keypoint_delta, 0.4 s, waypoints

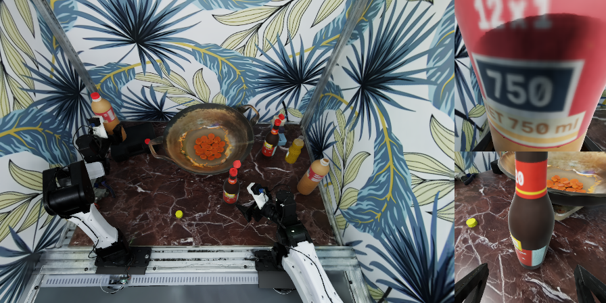R 103 756 327, -68 40 61, 67 1 74, 92. L -498 684 634, 1 0 100, 100 1 -1, 67. Camera 902, 3 81 59, 100 -4 0

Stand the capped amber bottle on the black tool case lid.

R500500500497500497503500503 L478520559417508505500510488
